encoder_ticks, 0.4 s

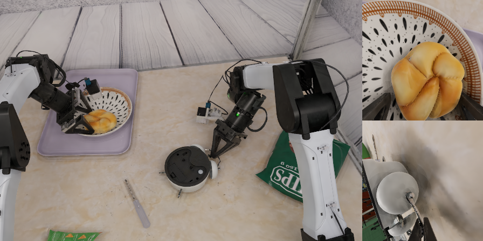R joints 5 136 98 -80 -39 -40, 333 -168 31, -41 60 -68, 39 -56 -73, 5. L joints -3 155 142 -76 35 78, 510 181 38, -1 -57 -82, -99 -11 9, 88. Camera -123 0 718, 65 -10 -75, -16 -99 0
2105,3593,3162,1135,1600,1592,5,2010,3807,3660,1188,2446,2936,88

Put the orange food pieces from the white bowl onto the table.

2098,3615,3155,1126,1595,1585,1,2010,3809,3660,1185,2435,2938,88
